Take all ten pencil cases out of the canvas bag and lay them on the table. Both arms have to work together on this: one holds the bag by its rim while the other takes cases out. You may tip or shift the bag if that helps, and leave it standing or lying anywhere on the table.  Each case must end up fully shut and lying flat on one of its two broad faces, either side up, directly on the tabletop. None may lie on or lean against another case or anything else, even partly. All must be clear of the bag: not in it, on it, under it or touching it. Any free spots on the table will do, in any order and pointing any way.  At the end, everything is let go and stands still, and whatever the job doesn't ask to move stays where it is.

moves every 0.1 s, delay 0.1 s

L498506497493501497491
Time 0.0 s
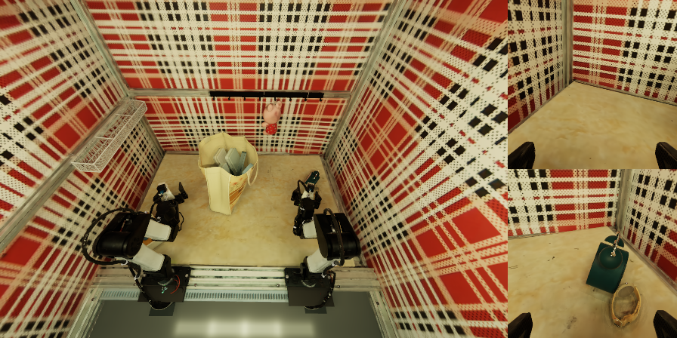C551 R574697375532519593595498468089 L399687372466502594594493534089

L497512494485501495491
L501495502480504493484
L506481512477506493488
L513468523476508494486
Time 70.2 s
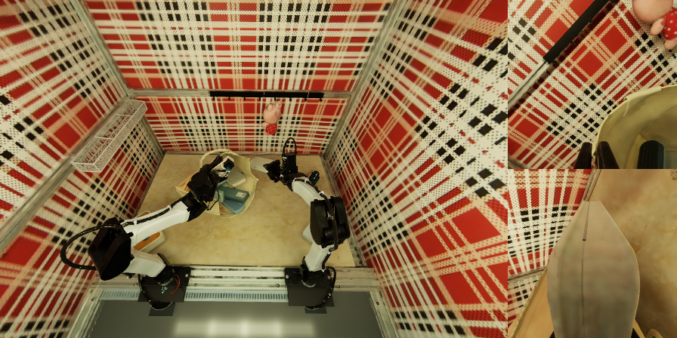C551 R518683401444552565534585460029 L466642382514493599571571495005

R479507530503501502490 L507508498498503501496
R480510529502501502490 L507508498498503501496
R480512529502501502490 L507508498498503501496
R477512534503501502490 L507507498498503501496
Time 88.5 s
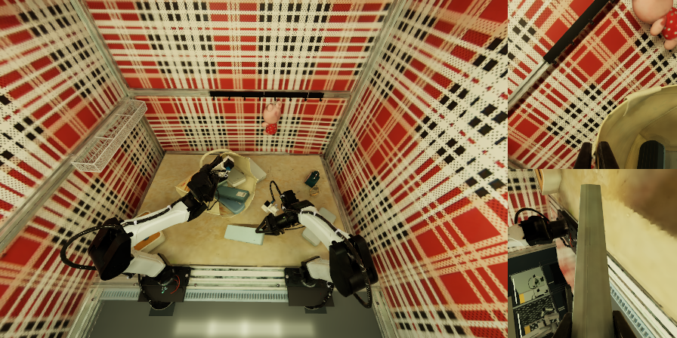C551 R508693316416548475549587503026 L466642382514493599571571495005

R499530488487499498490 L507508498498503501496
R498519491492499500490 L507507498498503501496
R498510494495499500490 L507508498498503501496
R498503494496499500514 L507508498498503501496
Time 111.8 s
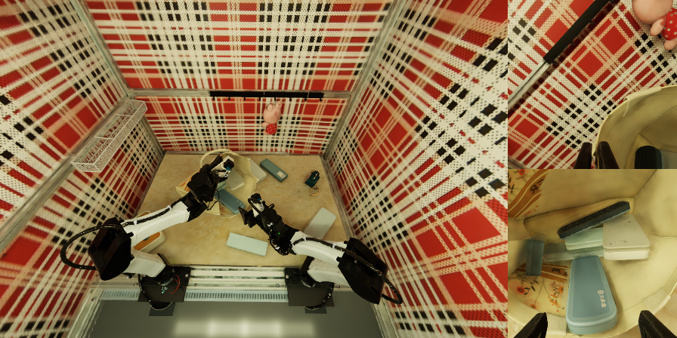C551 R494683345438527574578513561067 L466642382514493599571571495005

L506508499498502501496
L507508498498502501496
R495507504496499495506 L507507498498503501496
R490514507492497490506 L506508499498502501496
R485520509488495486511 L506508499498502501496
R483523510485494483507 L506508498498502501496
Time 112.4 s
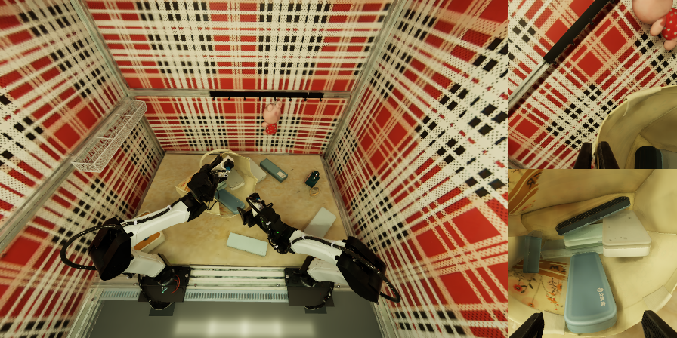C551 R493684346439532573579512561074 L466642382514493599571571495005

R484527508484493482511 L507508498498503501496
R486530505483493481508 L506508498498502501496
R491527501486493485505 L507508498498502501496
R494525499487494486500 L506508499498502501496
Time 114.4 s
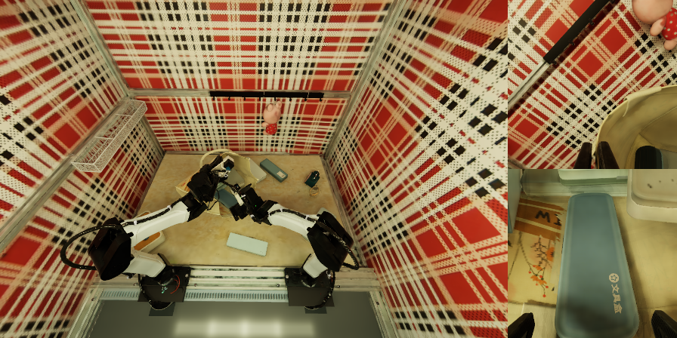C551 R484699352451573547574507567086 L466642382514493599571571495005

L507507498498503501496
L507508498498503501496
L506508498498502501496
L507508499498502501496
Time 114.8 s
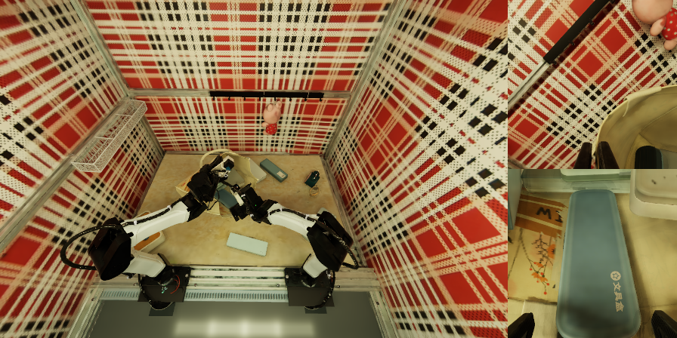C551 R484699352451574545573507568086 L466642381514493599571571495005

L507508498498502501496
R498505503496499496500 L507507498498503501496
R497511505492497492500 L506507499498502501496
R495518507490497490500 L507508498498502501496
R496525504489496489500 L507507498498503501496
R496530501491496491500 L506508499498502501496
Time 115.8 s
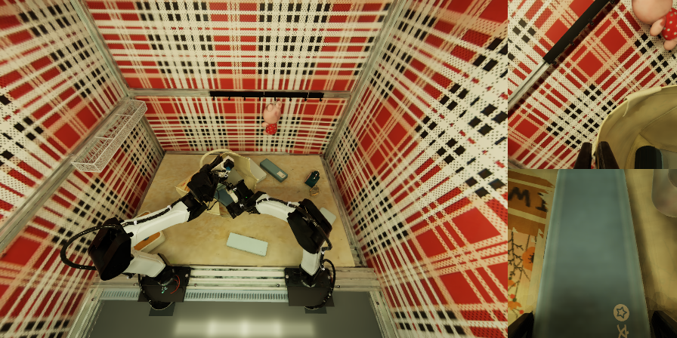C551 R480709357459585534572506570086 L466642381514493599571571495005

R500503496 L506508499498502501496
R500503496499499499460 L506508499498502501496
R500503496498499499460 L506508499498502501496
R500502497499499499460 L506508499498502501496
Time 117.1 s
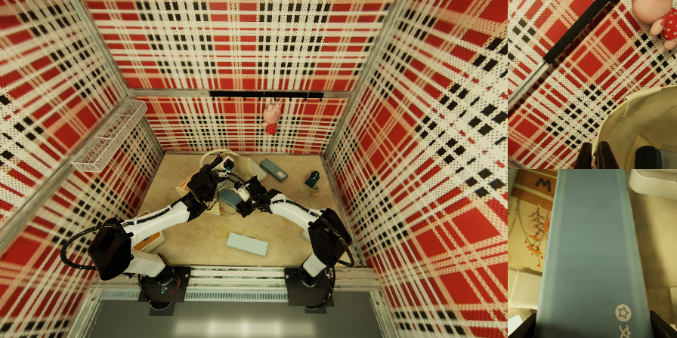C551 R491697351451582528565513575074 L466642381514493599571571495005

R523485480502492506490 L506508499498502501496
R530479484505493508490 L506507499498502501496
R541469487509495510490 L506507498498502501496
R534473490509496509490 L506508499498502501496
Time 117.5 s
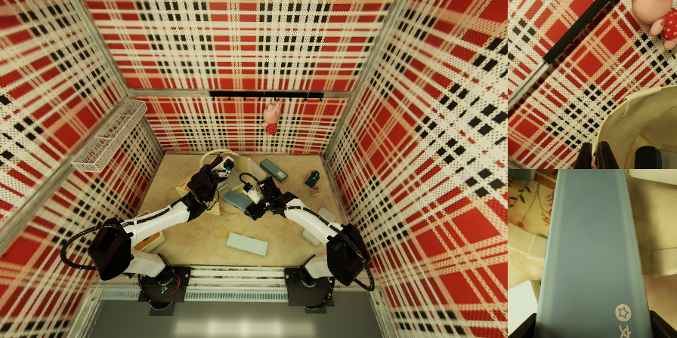C551 R502692346445579527560516578074 L466642381514493599571571495005

R517479492507496507490 L506508499498502501496
R498492493504494504490 L506507498498502501496
R495501493500495502490 L506507498498502501496
R497501495500497502490 L506508499498502501496
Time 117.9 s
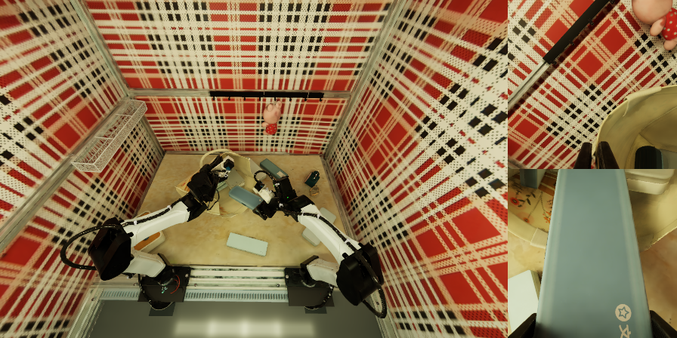C551 R509686345440574531559514580074 L466642381514493599571571495005

R497501496 L506508499498502501496
R498500497 L506508499498502501496
R498499499 L506508499498502501496
R498496501 L506507498498502501496
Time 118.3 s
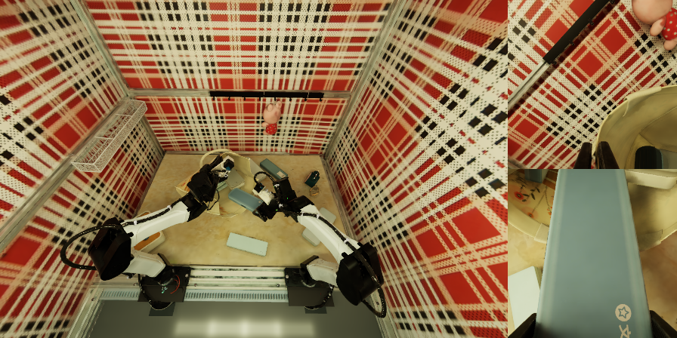C551 R509687344439574529557516580074 L466642381514493599571571495005

R498495502503500501490 L506507499498502501496
R499495502503500501490 L506508499498502501496
R499495502 L506508499498502501496
R500497502 L506507498498502501496
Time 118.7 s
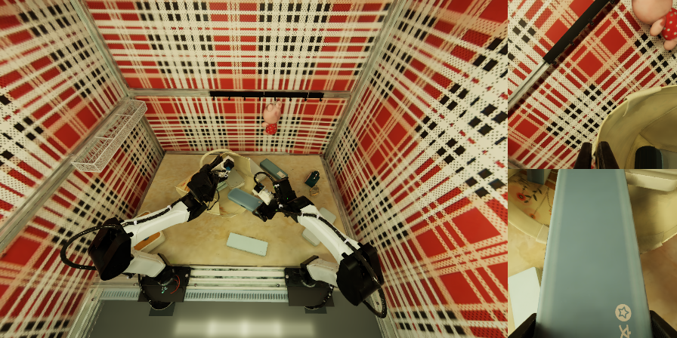C551 R509686344438573529557515581074 L466642381514493599571571495005

L506508498498502501496
L506508499498502501496
L506508499498502501496
L506508499498502501496
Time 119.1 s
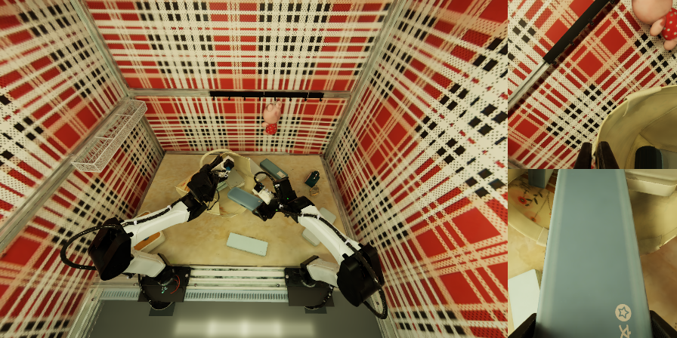C551 R508686344438572530557515581074 L466642381514493599571571495005

R515496500502502501490 L506508499498502501496
R530492500505504502490 L506508499498502501496
R540488500507505503490 L506508499498502501496
R544488500507505503490 L506507498498502501496
R542492496505503503490 L506507498498502501496
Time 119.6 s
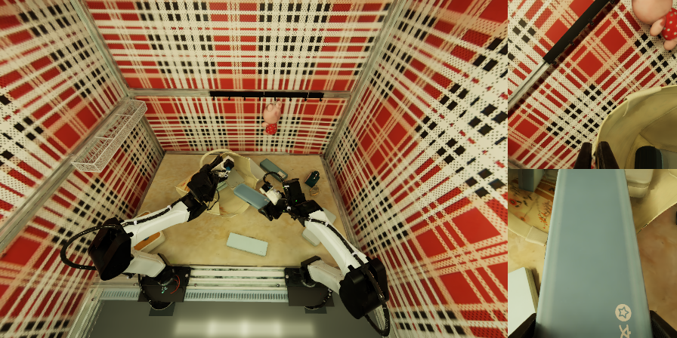C551 R517682345438568539561510579074 L466642381514493599571571495005

R541498494504502503490 L506508499498502501496
R540506496502502502490 L506508499498502501496
R537511500501502502490 L506508499498502501496
R535515503500502501490 L506508499498502501496
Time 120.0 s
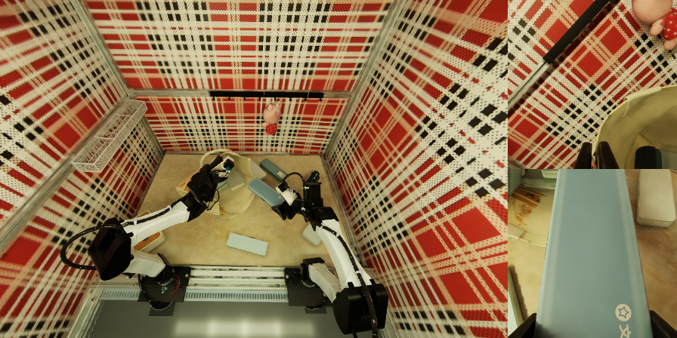C551 R533680347441563550567504574074 L466642381514493599571571495005

R529521509499501501490 L506508499498502501496
R524527514499500501490 L506508498498502501496
R520530519499500501490 L506507499498502501496
R515529524 L506507499498502501496
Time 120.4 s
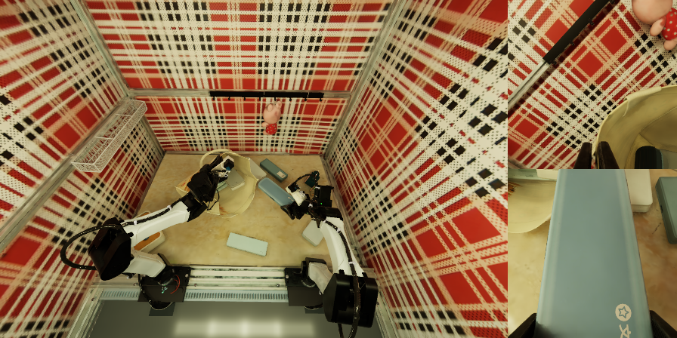C551 R543687350444564553571504570074 L466642381514493599571571495005

R510526530 L506507498498502501496
R507526533502498501490 L506508499498502501496
R505528534502497501490 L506508499498502501496
R504528534502497501490 L506508499498502501496
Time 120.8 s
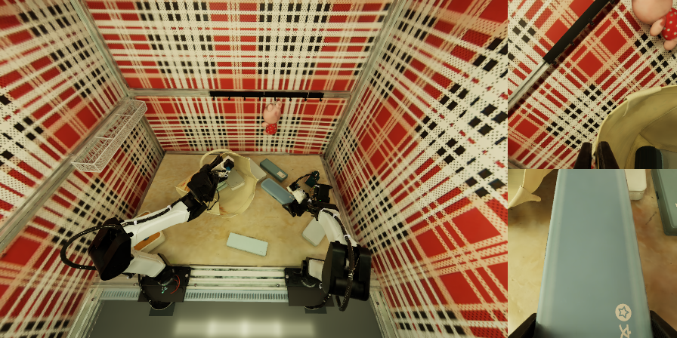C551 R547698358444565552571505571074 L466642381514493599571571495005

R503526535503498501490 L506508499498502501496
R503524537504498501490 L506507499498502501496
R503522539505498501490 L506508499498502501496
R504520537506498502490 L506508499498502501496
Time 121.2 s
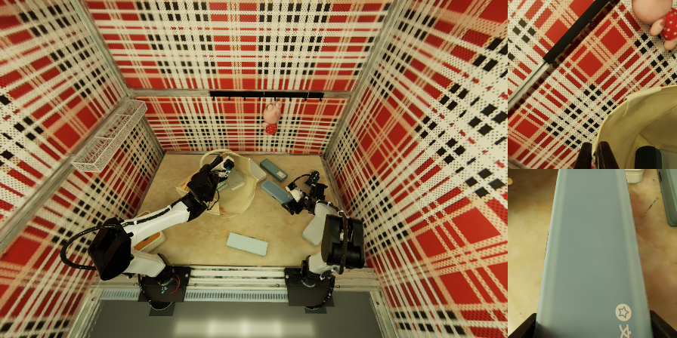C551 R548710367444566549570506571074 L466642381514493599571571495005

R503520531505498502490 L506507499498502501496
R502520526505498502490 L506508499498502501496
R502520521504498502490 L506508499498502501496
R501521516504499502490 L506508499498502501496
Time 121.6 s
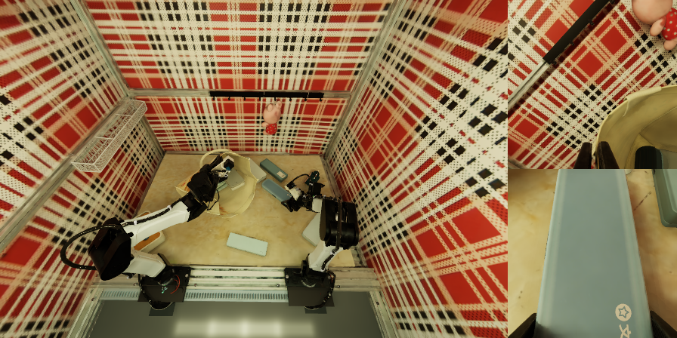C551 R549719374444565550569504572074 L466642381514493599571571495005

R500513511503499502490 L506507499498502501496
R500505508502499502490 L506508498498502501496
R499501504 L506507498498502501496
R499502502499499503490 L506508499498502501496
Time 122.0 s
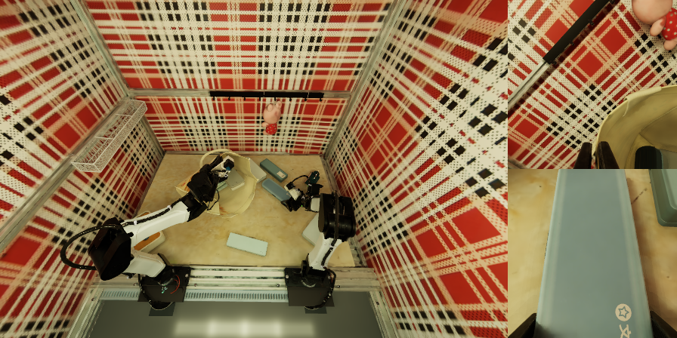C551 R550723377444564553569501572074 L466642381514493599571571495005

R499503501499499503514 L506508499498502501496
R499503500498499503514 L506508499498502501496
R499503500498499502513 L506508499498502501496
L506508498498502501496
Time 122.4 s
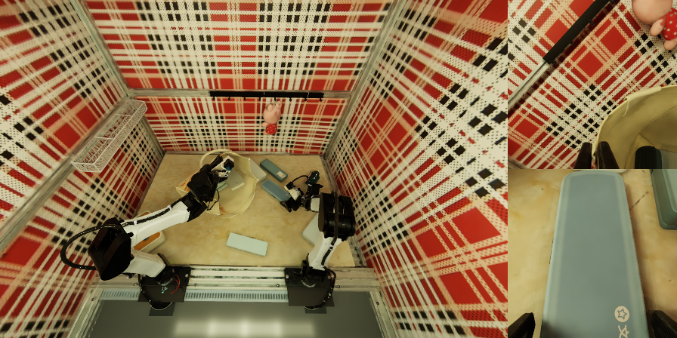C551 R549723378442563552568502573086 L466642381514493599571571495005

R500502499 L506507498498502501496
R500503497 L506508499498502501496
R504491494 L506508499498502501496
R507477491 L506507499498502501496
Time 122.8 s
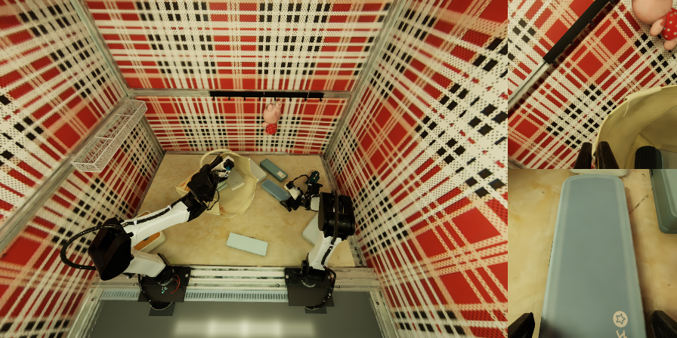C551 R549723378441562552568503574086 L466642381514493599571571495005

R491464487500502502500 L506508498498502501496
R475453486502503503500 L506508499498502501496
R457454481503505505500 L506508499498502501496
R448464475499506507500 L506508498498502501496
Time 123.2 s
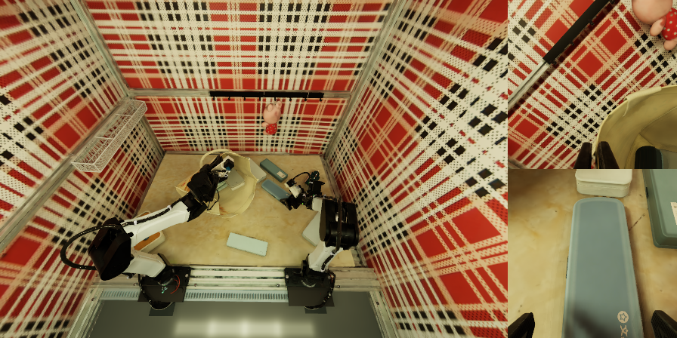C551 R545712376440560553567502574086 L466642381514493599571571495005

R456473476498509507500 L506508498498502501496
R466475484499512507500 L506508499498502501496
R473475490501513507500 L506508499498502501496
R474475490502512507495 L506508499498502501496
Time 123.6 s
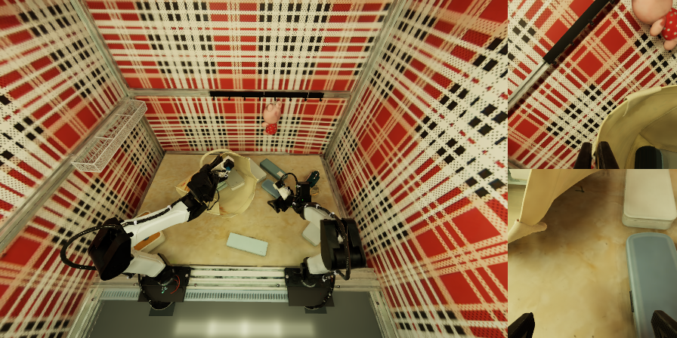C551 R528703367436557552567507574086 L466642381514493599571571495005

R475474489503512508495 L506507498498502501496
R475473488504512508500 L506508499498502501496
R475473486504512510500 L506508499498502501496
R475473486505512511500 L506508499498502501496
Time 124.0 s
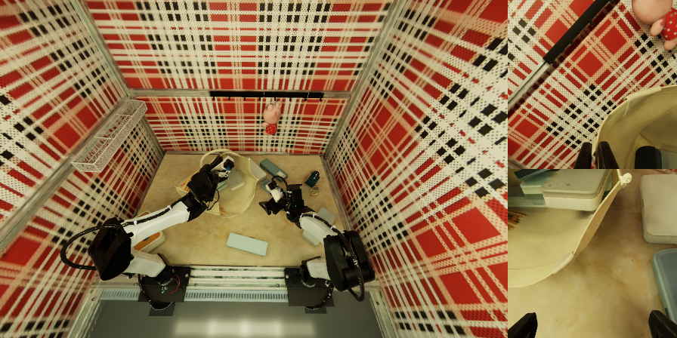C551 R517696361435552555569511572082 L466642381514493599571571495005

R477473486505512512500 L506508499498502501496
R478472485505513513500 L506508498498502501496
R479470485505513514500 L506508499498502501496
R482470486505513514500 L506508499498502501496
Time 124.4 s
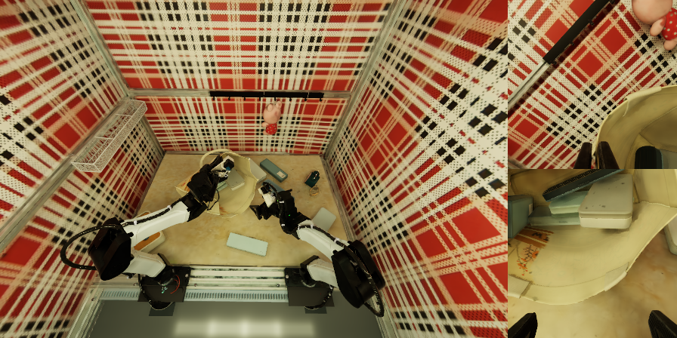C551 R506691353432545558570515570082 L466642381514493599571571495005

R491475494505512512500 L506507499498502501496
R496478496505512511484 L506507498498502501496
R498480497504511510484 L506508499498502501496
R496480494504509510491 L506508499498502501496
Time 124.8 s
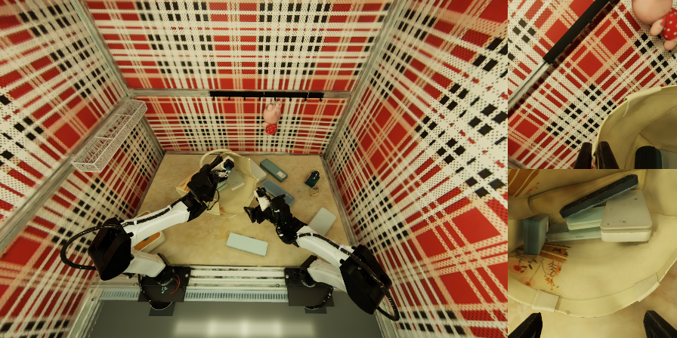C551 R500686347431539561571520568071 L466642381514493599571571495005

R497479495504509510500 L506508499498502501496
R500481498504509510500 L506508499498502501496
R501484499504508509500 L506508499498502501496
R502484500504508508500 L506508498498502501496
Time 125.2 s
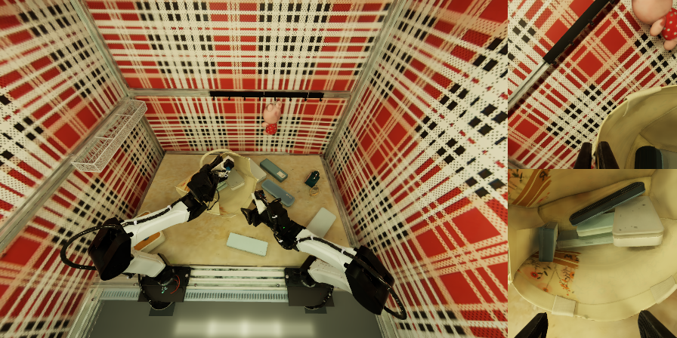C551 R496683344430535563571523567066 L466642381514493599571571495005

R502484499504507508500 L506508499498502501496
R501483499504507508500 L506508499498502501496
R502483499504507508500 L506508499498502501496
R503486501504507507500 L506508499498502501496
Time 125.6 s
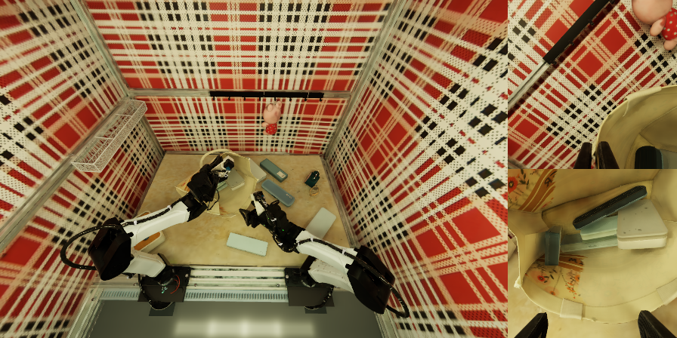C551 R494682342430533564571524566066 L466642381514493599571571495005

R505487503504506507500 L506508499498502501496
R507488504504506506500 L506508498498502501496
R507489504503506506500 L506508499498502501496
R507489504503506506500 L506508499498502501496
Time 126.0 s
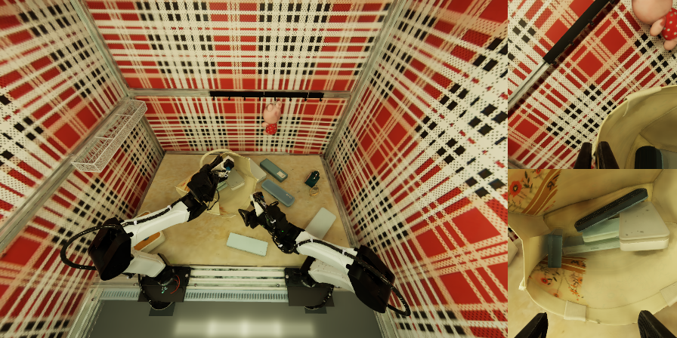C551 R494681342430531565572525565066 L466642381514493599571571495005

R506489504503506506500 L506508498498502501496
R505490503503504505500 L506508499498502501496
R503492502502503503500 L506508499498502501496
R501496501 L506507499498502501496
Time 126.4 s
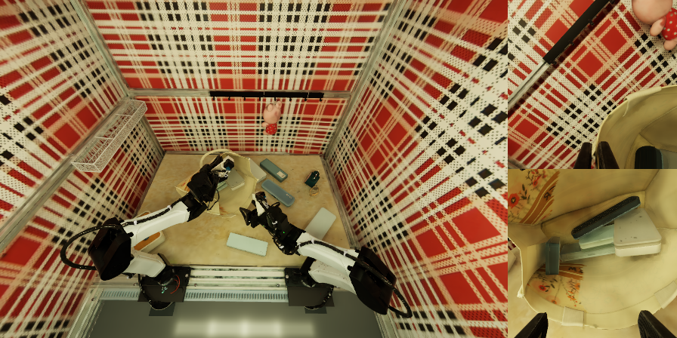C551 R495679343432527568573526563066 L466642381514493599571571495005

L506508498498502501496
L506508499498502501496
R499502499 L506508499498502501496
R499502499 L506508499498502501496
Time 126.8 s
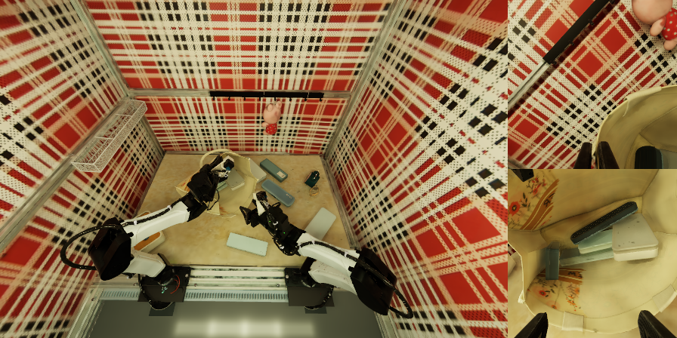C551 R496678343433525569574527562066 L466642381514493599571571495005

R499502499 L506508499498502501496
R500502500 L506508498498502501496
R500502500 L506508498498502501496
L506508499498502501496
L506508499498502501496
L506508499498502501496
R488507507496493500500 L506508499498502501496
R476513514492487500500 L506508499498502501496
R474509515492487501500 L506508499498502501496
R469500516493484504500 L506508498498502501496
R464493515494481508500 L506508498498502501496
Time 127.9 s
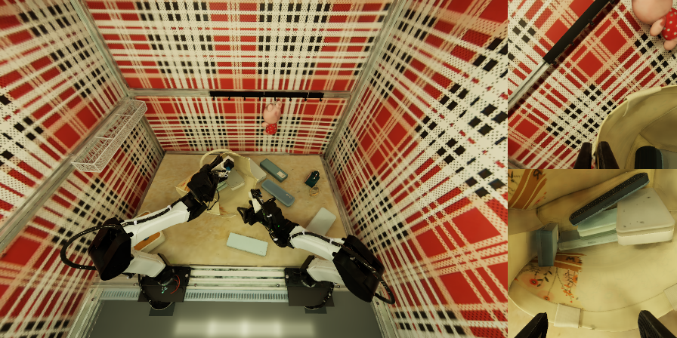C551 R491687346429536560570530565066 L466642381514493599571571495005

R469492514495484507500 L506508499498502501496
R470496511494482508500 L506508499498502501496
R469495507494479509500 L506508499498502501496
R466494509493476511500 L506508498498502501496
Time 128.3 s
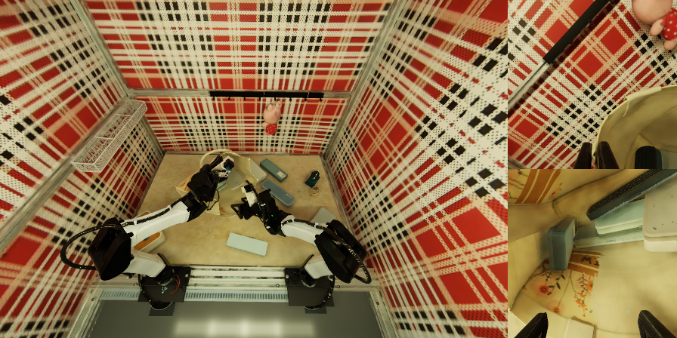C551 R482689351420538546559539571066 L466642381514493599571571495005

R466495507492474512500 L506507498498502501496
R462496503491473512500 L506508499498502501496
R460497500492474511500 L506508499498502501496
R469495498494480509500 L506508498498502501496
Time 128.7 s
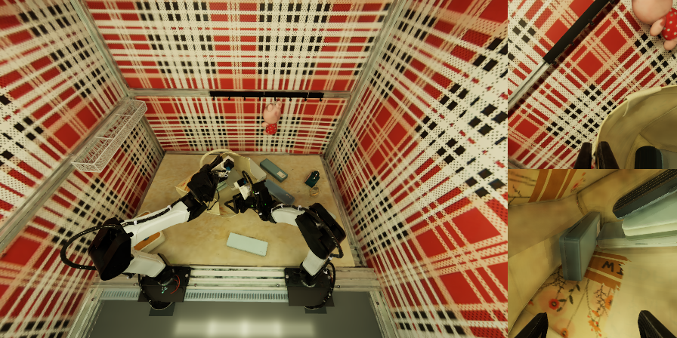C551 R472692355409535523539551577066 L466642381514493599571571495005

R474497497496487506500 L506508499498502501496
R478498498498492503500 L506508499498502501496
R478500502499495502500 L506508499498502501496
R479503502499496501500 L506508498498502501496
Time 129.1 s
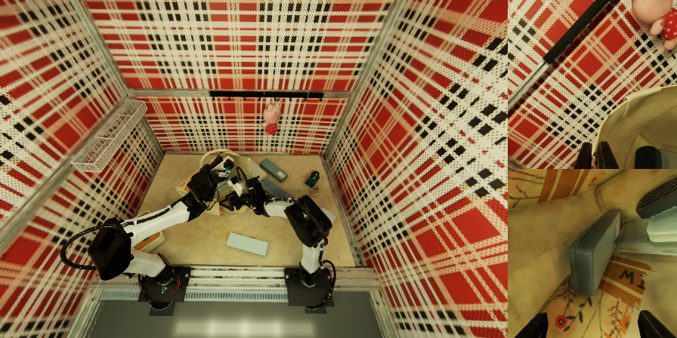C551 R465693356406532511528556578066 L466642381514493599571571495005

R483505501499497500500 L506508499498502501496
R486504502 L506508499498502501496
R487503503499498499500 L506507499498502501496
R488503503 L506507498498502501496
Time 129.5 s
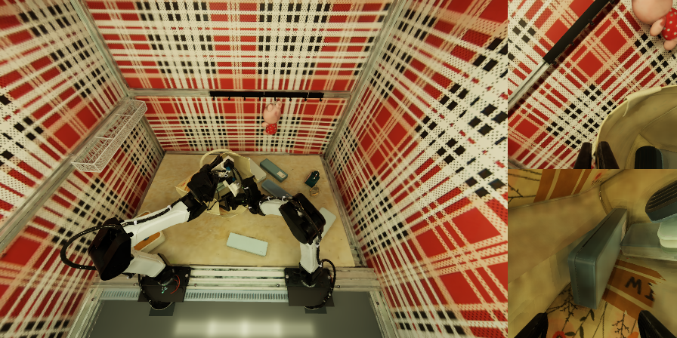C551 R460695356406532508526557578066 L466642381514493599571571495005

R489504503 L506508499498502501496
R490507502 L506508499498502501496
R492507502498500498500 L506508499498502501496
R494505503 L506508499498502501496
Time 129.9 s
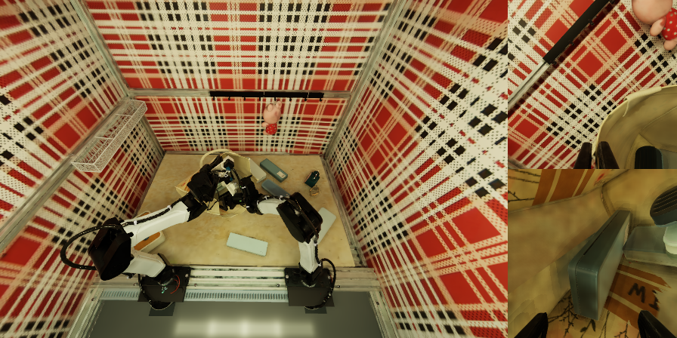C551 R457695356406532507525557578066 L466642381514493599571571495005

R496502503 L506507499498502501496
R496502502 L506508498498502501496
R497503502 L506507499498502501496
R497503502 L506508499498502501496
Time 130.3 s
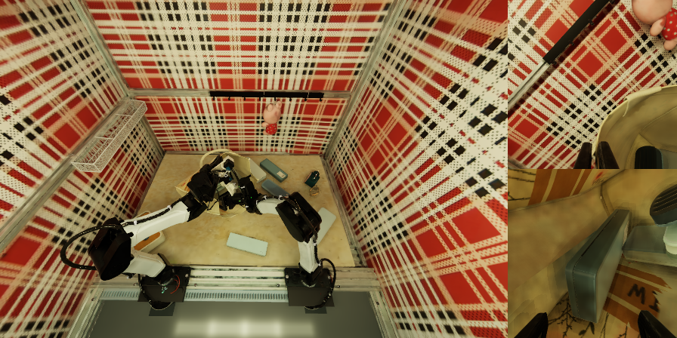C551 R457695357406533507526557578066 L466642381514493599571571495005

R497503501 L506508499498502501496
R498502500 L506508499498502501496
L506508499498502501496
L506507499498502501496
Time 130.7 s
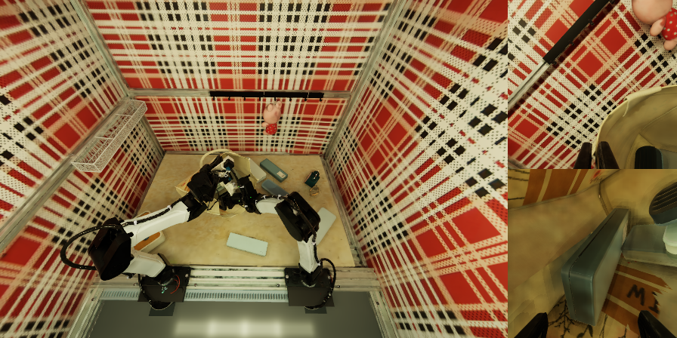C551 R456696357406534507526558578066 L466642381514493599571571495005

L506508499498502501496
L506508499498502501496
L506508499498502501496
L506508499498502501496
R490506503500501499500 L506508499498502501496
R480512506500502497500 L506508499498502501496
R471516506500502496500 L506508499498502501496
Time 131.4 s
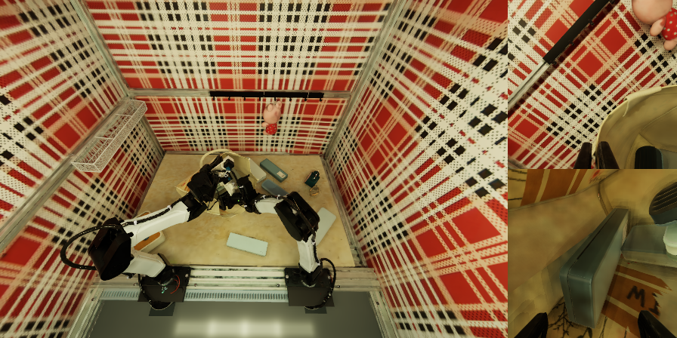C551 R454697358406534507527557577066 L466642381514493599571571495005

R470517504499502496500 L506508499498502501496
R482511503499502497500 L506508499498502501496
R493506503 L506507499498502501496
R501502504 L506507499498502501496
